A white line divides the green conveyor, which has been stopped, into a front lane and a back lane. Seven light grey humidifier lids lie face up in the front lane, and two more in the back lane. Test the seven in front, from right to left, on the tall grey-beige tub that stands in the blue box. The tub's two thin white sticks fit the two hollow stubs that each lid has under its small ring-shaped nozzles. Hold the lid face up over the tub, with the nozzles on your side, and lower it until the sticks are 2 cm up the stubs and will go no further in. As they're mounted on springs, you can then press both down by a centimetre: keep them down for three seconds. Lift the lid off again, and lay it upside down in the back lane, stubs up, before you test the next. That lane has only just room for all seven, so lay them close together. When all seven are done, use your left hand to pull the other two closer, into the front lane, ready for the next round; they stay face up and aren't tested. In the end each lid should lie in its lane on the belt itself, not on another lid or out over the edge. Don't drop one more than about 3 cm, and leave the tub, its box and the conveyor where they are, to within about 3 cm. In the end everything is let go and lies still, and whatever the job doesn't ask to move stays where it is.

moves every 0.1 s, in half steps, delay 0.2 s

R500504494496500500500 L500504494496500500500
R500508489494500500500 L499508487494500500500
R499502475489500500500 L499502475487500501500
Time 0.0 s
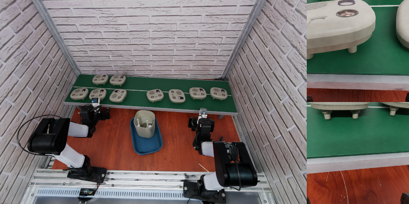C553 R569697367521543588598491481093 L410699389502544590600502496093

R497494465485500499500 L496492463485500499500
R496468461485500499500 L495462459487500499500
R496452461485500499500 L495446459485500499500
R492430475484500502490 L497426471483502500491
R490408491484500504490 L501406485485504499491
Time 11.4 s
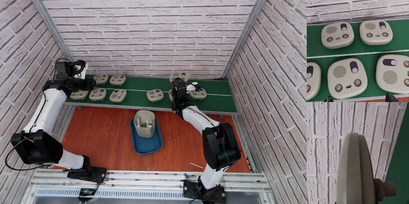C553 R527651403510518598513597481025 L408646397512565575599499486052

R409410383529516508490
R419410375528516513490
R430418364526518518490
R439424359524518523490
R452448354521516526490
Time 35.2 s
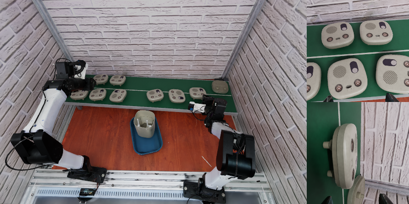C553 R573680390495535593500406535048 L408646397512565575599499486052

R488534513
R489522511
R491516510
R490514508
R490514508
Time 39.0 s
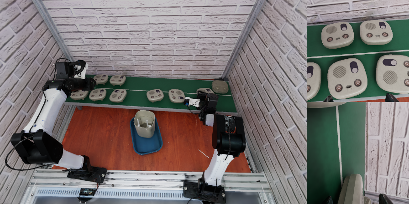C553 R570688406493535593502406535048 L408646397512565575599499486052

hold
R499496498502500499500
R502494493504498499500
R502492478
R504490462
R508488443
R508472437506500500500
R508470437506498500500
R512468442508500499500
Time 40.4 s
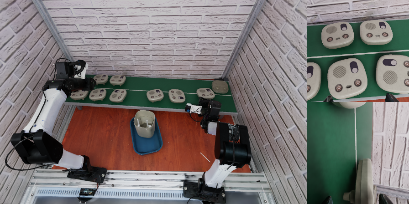C553 R571688393493537593503407537048 L408646397512565575599499486052

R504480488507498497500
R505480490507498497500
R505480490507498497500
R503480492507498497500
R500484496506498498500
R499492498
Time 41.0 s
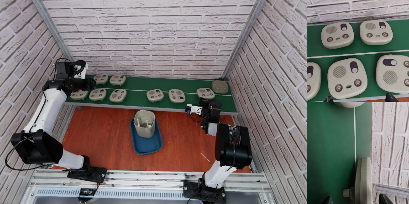C553 R571687392493535593502407535048 L408646397512565575599499486052

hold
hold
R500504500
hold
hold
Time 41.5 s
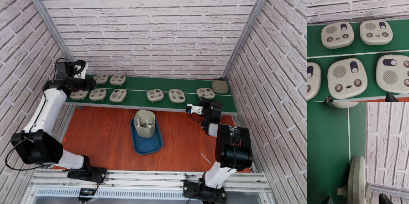C553 R571685392493534594501406534048 L408646397512565575599499486052

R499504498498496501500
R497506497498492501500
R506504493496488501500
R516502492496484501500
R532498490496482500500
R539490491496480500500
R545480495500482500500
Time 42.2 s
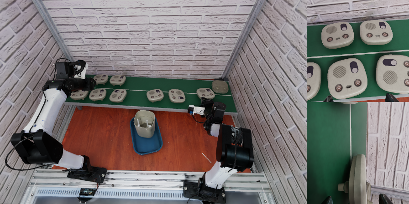C553 R574686390489534593500406534048 L408646397512565575599499486052

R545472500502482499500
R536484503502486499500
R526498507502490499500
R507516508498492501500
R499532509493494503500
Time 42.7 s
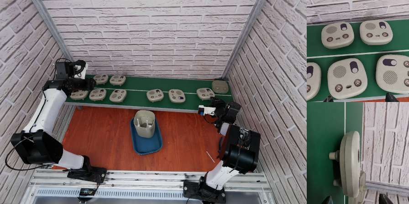C553 R586681389484531594496405531048 L408646397512565575599499486052

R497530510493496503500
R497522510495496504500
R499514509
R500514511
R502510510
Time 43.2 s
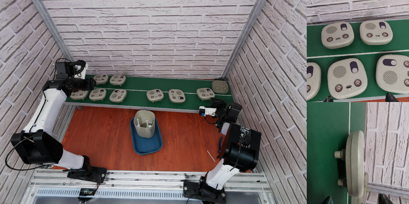C553 R586684389481533592496406533048 L408646397512565575599499486052

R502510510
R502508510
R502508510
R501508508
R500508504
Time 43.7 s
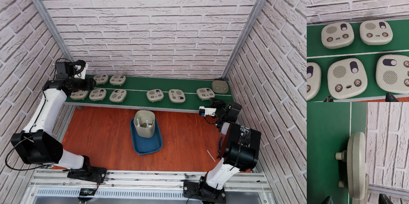C553 R586684389481533592496406533048 L408646397512565575599499486052

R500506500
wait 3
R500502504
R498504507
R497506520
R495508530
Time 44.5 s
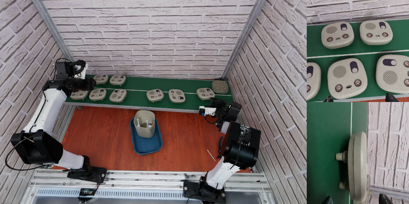C553 R586685391480534592497406534048 L408646397512565575599499486052

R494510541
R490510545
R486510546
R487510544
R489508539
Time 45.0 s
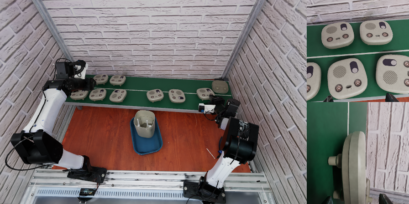C553 R586686397479533592497406533048 L408646397512565575599499486052

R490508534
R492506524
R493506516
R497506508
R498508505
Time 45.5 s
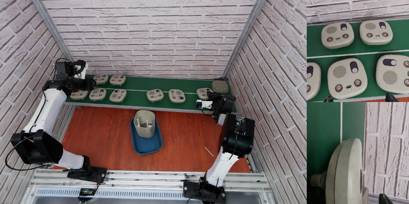C553 R584687404479533592496406533048 L408646397512565575599499486052

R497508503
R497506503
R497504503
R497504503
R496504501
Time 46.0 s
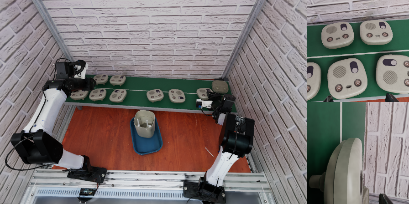C553 R584687404480534592497406534048 L408646397512565575599499486052

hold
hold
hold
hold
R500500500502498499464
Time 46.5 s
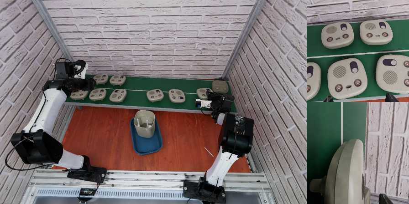C553 R584688405481534592497406534048 L408646397512565575599499486052

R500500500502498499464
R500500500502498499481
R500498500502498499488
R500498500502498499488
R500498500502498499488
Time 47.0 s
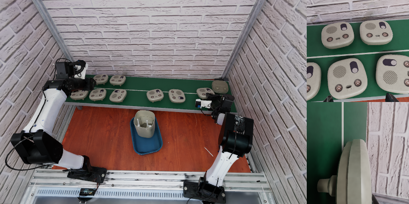C553 R584688405481534592497406534025 L408646397512565575599499486052

R499498496500498500490
R498498494496498501490
R498482490494498500490
R499466487490500502490
R491432488491504499490
R484398491493508494490
R460360507505512485490
R437326525517514478490
R402324530527514475490
